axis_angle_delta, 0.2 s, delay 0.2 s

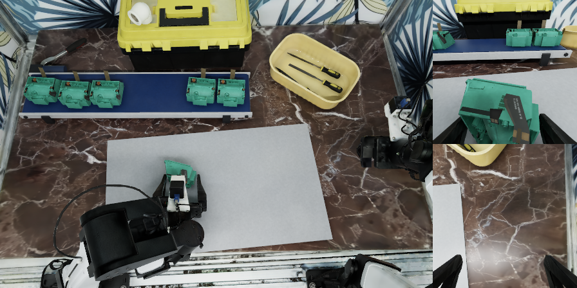R 282 -375 149, 43 -1 -90, -1 -100 1, 92. L 249 88 46, 98 -1 -18, -2 -100 -2, 81. Camera -4 6 871, 39 -1 -92, -2 -100 0

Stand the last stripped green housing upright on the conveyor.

right position: 0.0 0.0 0.0; gripper: 9.3
left position: 0.3 -0.4 -0.4; rotation: -0.43 -0.03 -0.90 0.7; gripper: 7.0
